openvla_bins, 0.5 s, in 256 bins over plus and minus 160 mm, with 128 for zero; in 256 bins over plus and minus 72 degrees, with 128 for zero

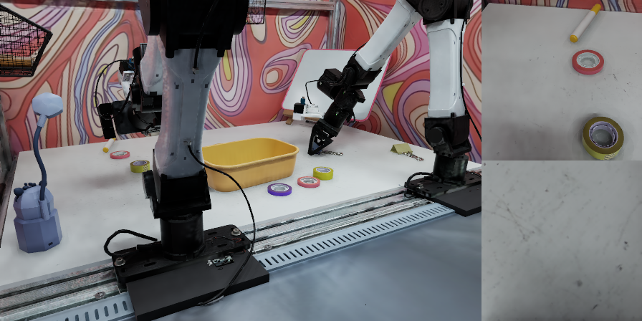R 218 -39 1065, -44 78 45, 37 -30 88, 76. L -242 -77 783, -54 13 83, 81 -18 56, 92. Camera 320, 0 -95 -32

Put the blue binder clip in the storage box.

128 128 128 128 127 128 211 128 128 128 128 128 128 254
